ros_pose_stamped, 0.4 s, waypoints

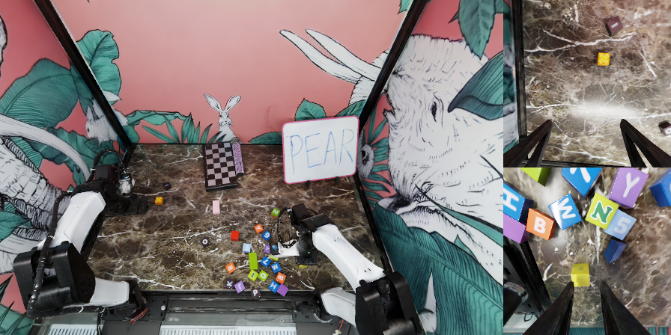R 156 -247 57, 0 -1 -100, 100 2 0, 37. L 296 366 127, 28 3 -96, 11 -99 0, 93. Camera -111 -73 895, 62 1 -78, 1 -100 0
right_pose: {position: {x: 0.1562, y: -0.2468, z: 0.0572}, orientation: {x: 0.700, y: 0.714, z: -0.003, w: 0.001}}
right_gripper: {position: 0.0371}
left_pose: {position: {x: 0.2960, y: 0.3665, z: 0.1272}, orientation: {x: -0.988, y: -0.055, z: -0.144, w: 0.006}}
left_gripper: {position: 0.0930}

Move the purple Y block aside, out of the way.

right_pose: {position: {x: 0.2039, y: -0.1282, z: 0.0669}, orientation: {x: 0.803, y: 0.596, z: 0.010, w: 0.001}}
right_gripper: {position: 0.0369}
left_pose: {position: {x: 0.2959, y: 0.3664, z: 0.1270}, orientation: {x: -0.988, y: -0.055, z: -0.144, w: 0.006}}
